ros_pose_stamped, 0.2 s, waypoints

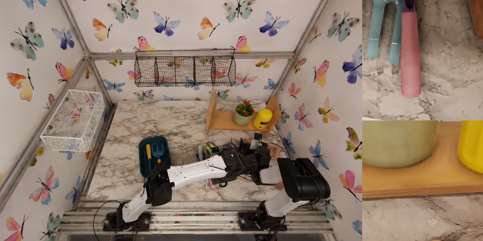R 371 -322 96, 95 -13 -28, -13 -99 3, 93. L 160 -113 142, 23 0 -97, 19 -98 4, 51. Camera -108 55 894, 62 0 -79, 0 -100 -1
right_pose: {position: {x: 0.3710, y: -0.3221, z: 0.0963}, orientation: {x: 0.798, y: -0.043, z: 0.599, w: 0.049}}
right_gripper: {position: 0.0932}
left_pose: {position: {x: 0.1599, y: -0.1133, z: 0.1423}, orientation: {x: 0.989, y: 0.096, z: 0.115, w: 0.011}}
left_gripper: {position: 0.0514}

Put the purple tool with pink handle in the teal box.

left_pose: {position: {x: 0.1628, y: -0.1070, z: 0.1334}, orientation: {x: 0.987, y: 0.102, z: 0.123, w: -0.013}}
left_gripper: {position: 0.0525}
